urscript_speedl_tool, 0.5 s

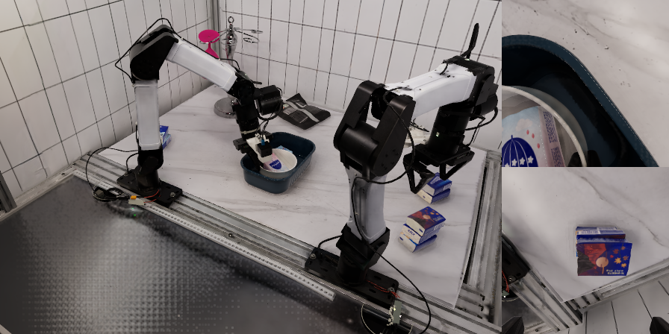R 396 522 660, 0 100 0, 87 0 49, 88. L 27 656 895, 23 93 -28, -93 12 -36, 4. Camera 718, 0 59 81, 100 -1 0

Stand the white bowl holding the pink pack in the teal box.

speedl(in_tool([0.000, 0.000, 0.000, 0.00, 0.00, 0.00]), a=5) # right
rq_move(1) # right
speedl(in_tool([0.000, -0.003, -0.001, 0.01, 0.00, 0.01]), a=5) # left
rq_move(194) # left
